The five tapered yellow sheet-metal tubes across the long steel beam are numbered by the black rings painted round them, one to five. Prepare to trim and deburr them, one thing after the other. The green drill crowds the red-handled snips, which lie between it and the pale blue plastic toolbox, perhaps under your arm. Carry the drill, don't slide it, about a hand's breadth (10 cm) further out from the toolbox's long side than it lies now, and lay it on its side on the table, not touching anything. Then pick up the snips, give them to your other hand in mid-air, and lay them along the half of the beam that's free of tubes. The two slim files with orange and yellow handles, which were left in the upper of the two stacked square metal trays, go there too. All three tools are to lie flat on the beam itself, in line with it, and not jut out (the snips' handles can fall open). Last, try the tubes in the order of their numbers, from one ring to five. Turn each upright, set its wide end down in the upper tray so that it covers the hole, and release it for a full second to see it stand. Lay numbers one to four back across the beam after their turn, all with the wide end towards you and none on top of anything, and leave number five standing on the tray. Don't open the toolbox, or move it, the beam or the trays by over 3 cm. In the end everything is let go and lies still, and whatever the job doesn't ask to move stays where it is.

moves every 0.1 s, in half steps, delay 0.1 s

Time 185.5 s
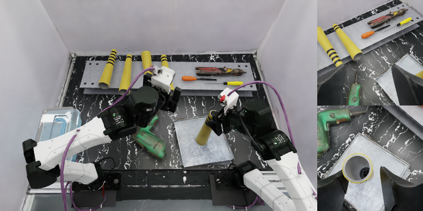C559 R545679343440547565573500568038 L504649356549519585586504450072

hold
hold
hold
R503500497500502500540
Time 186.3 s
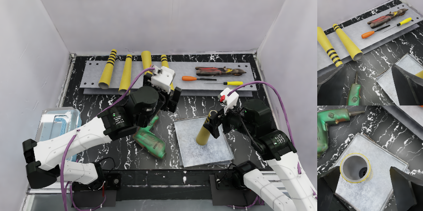C559 R545679343441547565574500567077 L504649356549519585586504450072

hold
hold
hold
hold
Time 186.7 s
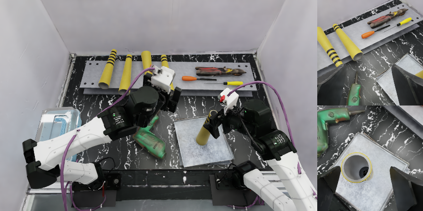C559 R545679343441548565574500567078 L504649356549519585586504450072

hold
hold
hold
hold
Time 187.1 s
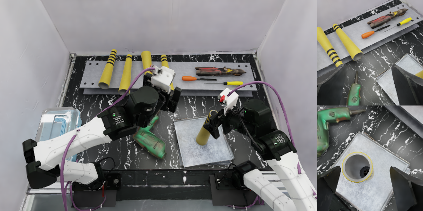C559 R545679342440548564573500568078 L504649356549519585586504450072

hold
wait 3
R493498503
R487500505
R487498505
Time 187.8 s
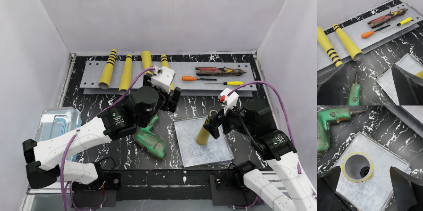C559 R545679342440548564573501568078 L504649356549519585586505450072

R492496508
R496496510504504498460
R498496512506504498460
R498496512506504498460
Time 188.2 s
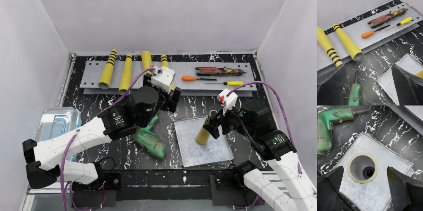C559 R544679341439548563573502569054 L504649356549519585586505450072

R498496512506502498460
R498496512504502500465
R498496510504502500465
R499496507504500500465
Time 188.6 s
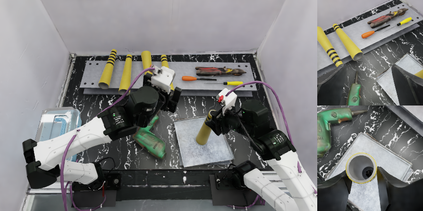C559 R544679342440548564574501568036 L504649356549519585586505450072

R500496504
hold
R494480502495500504490
R491462504488500507490
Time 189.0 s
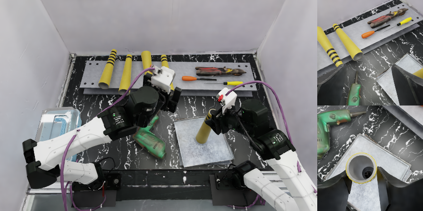C559 R544679343441547565574500567036 L504649356549519585586505450072

R484434509479500513490
R480410510473502518490
R480412504469500519490
R474428511462498522490
